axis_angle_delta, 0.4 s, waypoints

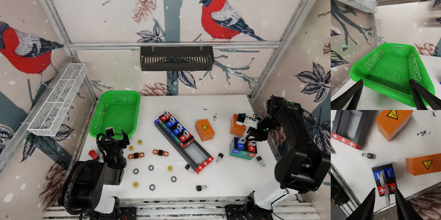R 310 -349 173, 12 26 -96, 88 -47 -2, 36. L 354 340 135, 94 32 -12, 32 -95 -2, 90. Camera -111 72 887, 64 -1 -77, -2 -100 0

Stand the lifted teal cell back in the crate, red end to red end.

right position: 0.0 0.2 -1.2; rotation: 0.11 -0.20 0.97 13.3; gripper: 3.6
left position: 0.0 0.0 0.0
